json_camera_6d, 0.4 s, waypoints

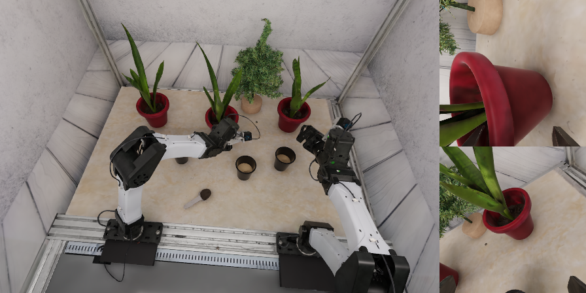R 335 -39 814, 9 -52 85, 83 51 23, 95. L 23 -56 961, 20 -30 93, 11 95 28, 54. Camera 881, 1 -55 -84
{"right": {"position": [0.335, -0.039, 0.814], "rotation": [0.547, -0.687, -0.478, 0.832, 0.506, 0.225], "gripper": 0.095}, "left": {"position": [0.023, -0.056, 0.961], "rotation": [0.973, -0.050, -0.226, 0.114, 0.953, 0.279], "gripper": 0.054}}

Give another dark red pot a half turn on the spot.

{"right": {"position": [0.335, -0.039, 0.814], "rotation": [0.547, -0.687, -0.478, 0.833, 0.506, 0.226], "gripper": 0.095}, "left": {"position": [-0.008, -0.057, 0.950], "rotation": [0.730, 0.402, -0.553, -0.264, 0.912, 0.313], "gripper": 0.054}}
